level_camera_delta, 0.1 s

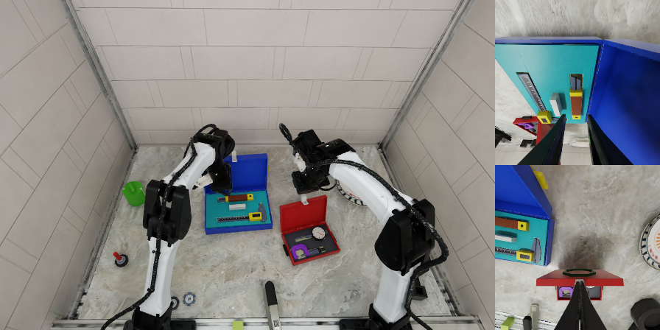R 190 713 510, -7 96 25, 96 0 27, 0. L -70 784 553, 21 98 2, -9 0 100, 30. Camera 886, 1 76 65, 100 -1 0

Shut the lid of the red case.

R498509504501500500500 L500500500500500500499
